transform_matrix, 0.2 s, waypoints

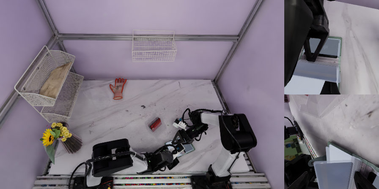R 201 -148 41, -31 74 -60, 20 -57 -80, 71. L 141 -142 37, 42 -75 -51, -87 -49 -1, 0. Camera -114 67 889, 63 -2 -78, -1 -100 1
right matrix: 0.931 0.198 -0.307 0.201 0.364 -0.565 0.740 -0.148 -0.027 -0.801 -0.598 0.041; gripper: 0.071
left matrix: 0.241 -0.873 0.425 0.141 -0.449 -0.488 -0.749 -0.142 0.861 -0.010 -0.509 0.037; gripper: 0.000

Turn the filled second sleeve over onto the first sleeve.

right matrix: 0.929 0.210 -0.306 0.221 0.371 -0.569 0.734 -0.178 -0.020 -0.795 -0.606 0.081; gripper: 0.073
left matrix: 0.240 -0.873 0.425 0.141 -0.447 -0.488 -0.749 -0.142 0.862 -0.010 -0.507 0.038
